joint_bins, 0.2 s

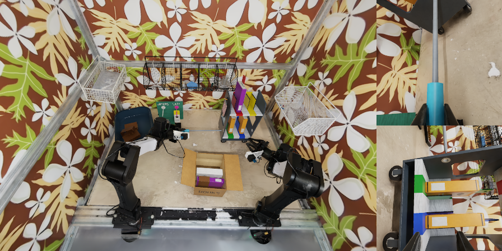R joints -26 97 27 54 -64 -95, 368 -313 127, 76 63 -13, 21 -4 98, 37. L joints -16 104 58 17 35 75, 436 74 134, 52 -75 -41, -64 -2 -77, 17. Camera -130 44 880, 63 0 -77, 1 -100 1

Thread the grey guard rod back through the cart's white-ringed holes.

132 139 132 130 132 127 105 128 128 128 129 128 128 0
